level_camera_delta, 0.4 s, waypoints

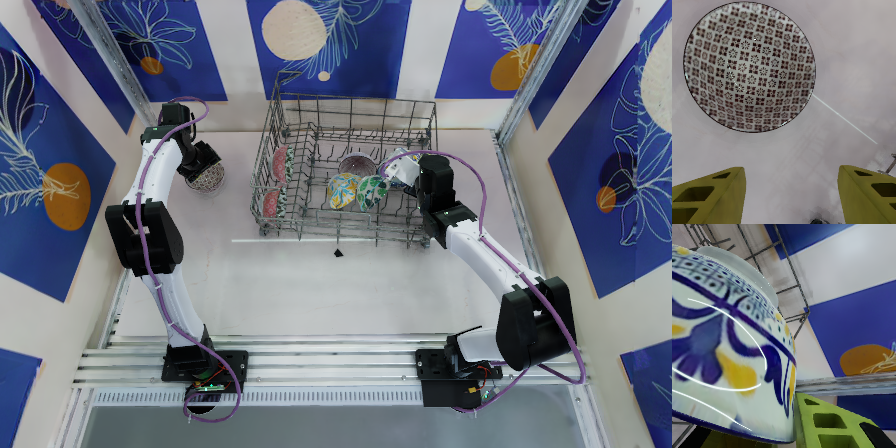R 205 707 593, 5 34 94, 44 -85 28, 6. L -370 801 655, 0 90 43, 78 -27 57, 45. Camera 960, -1 86 51, 100 1 0

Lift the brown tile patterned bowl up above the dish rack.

R524530490506507496494 L434561500479469468501
